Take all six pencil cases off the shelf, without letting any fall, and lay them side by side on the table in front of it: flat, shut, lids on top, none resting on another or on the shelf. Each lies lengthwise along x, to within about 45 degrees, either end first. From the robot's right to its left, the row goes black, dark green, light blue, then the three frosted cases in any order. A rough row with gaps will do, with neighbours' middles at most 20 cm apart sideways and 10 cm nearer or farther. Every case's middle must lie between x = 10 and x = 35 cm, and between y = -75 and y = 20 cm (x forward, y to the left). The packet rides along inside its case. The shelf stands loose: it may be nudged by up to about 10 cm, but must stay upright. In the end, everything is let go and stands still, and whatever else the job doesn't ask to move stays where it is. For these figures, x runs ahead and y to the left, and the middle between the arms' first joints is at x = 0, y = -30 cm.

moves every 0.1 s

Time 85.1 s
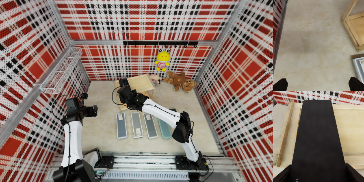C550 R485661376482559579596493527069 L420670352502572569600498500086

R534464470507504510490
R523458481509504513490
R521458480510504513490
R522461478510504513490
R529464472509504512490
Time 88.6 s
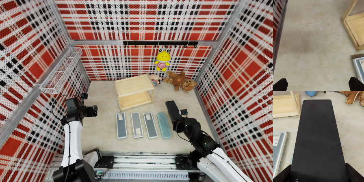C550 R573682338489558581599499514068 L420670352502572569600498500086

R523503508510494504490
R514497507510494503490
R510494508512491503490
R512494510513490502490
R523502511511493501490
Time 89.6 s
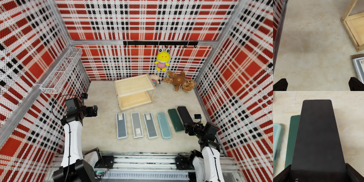C550 R599700337490563577599508506068 L420670352502572569600498500086

R516494513515489495490
R519497514516490493490
R526500514516492493490
R522508512514493493490
R516506513515492491490
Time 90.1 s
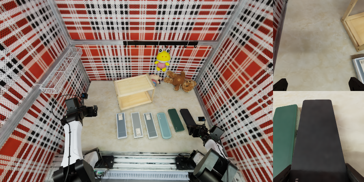C550 R607710337485563577599513508068 L420670352502572569600498500086

R512502513516492490490
R510493514516493489490
R508491513515494490490
R505493511514495491490
R503496509512496492490
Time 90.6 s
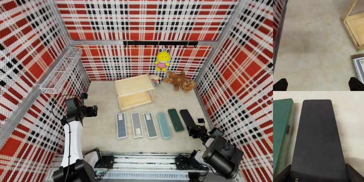C550 R610715339484559579599509513068 L420670352502572569600498500086

R502496508511497493490
R502496507509498493490
R501496506508498494490
R502497505507498495490
R502499504506499496490
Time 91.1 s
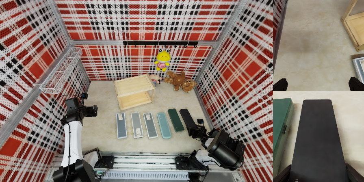C550 R610717340485556582599506515068 L420670352502572569600498500086

R502500504505499496490
R501498502505499496490
R500497501504499497490
R499496500503499497490
R499496500503500497490
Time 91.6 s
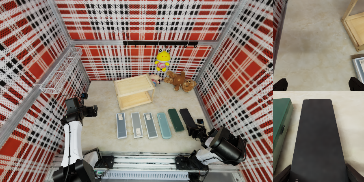C550 R611718341484554583599505516068 L420670352502572569600498500086

R499496500503500497490
R499496500503500497490
R500496500503500498490
R500496501
R500496501
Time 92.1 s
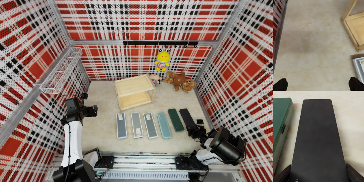C550 R610718340485554583599503515068 L420670352502572569600498500086

R501496502
R501496502
R501496502
R501496502
R501497502
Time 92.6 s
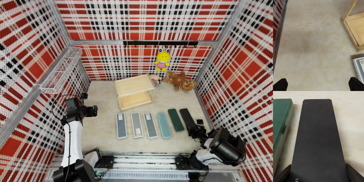C550 R610718340486553584599502516068 L420670352502572569600498500086

R501498501
hold
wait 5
R500499501500499500519
R500499501500499500519
R500499501500500500517
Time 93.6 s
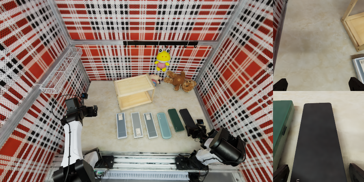C550 R610717341485552584599502516085 L420670352502572569600498500086

hold
hold
R500502499
R502490502499501499500
R505478505499502499500
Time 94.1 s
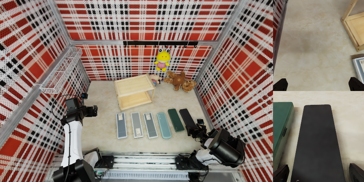C550 R611714342486551585599500516085 L420670352502572569600498500086

R504461505498503499500
R500455501496503502500
R484459498492502506500
R473468496490501509500
R466480497488501511500
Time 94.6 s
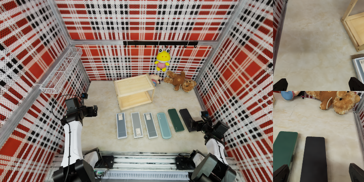C550 R609690346487545588598492518085 L420670352502572569600498500086

R469487498488502510500
R477490500489504508500
R485489502491506505500
R493491502493506503500
R497493501495506502500
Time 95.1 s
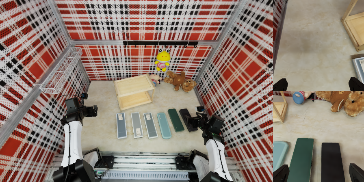C550 R598683347483550585598500520085 L420670352502572569600498500086

R502498500496506501500
R503501500497505500500
R504500501498504500500
R504499501498503499500
R503499501
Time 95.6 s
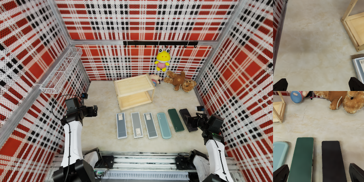C550 R598683347485552584599502517085 L420670352502572569600498500086

R503499501
R502499501
hold
hold
hold
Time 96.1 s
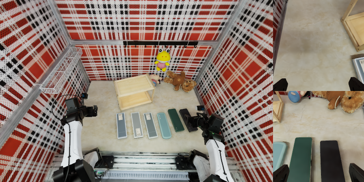C550 R599682347487553584599501515085 L420670352502572569600498500086

hold
hold
hold
hold
hold
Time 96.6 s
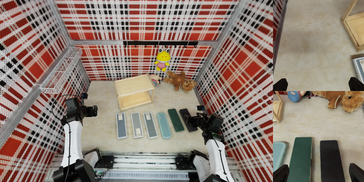C550 R599683347487553584599501515085 L420670352502572569600498500086

hold
hold
hold
hold
hold
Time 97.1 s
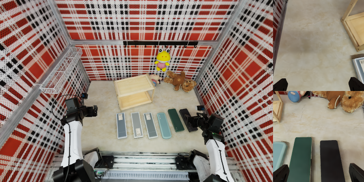C550 R599683347487553584599501515085 L420670352502572569600498500086

hold
hold
hold
hold
hold
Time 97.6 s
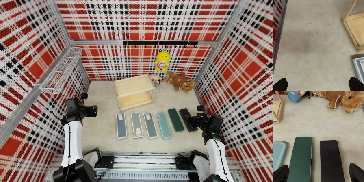C550 R599683347487553584599501515085 L420670352502572569600498500086

done
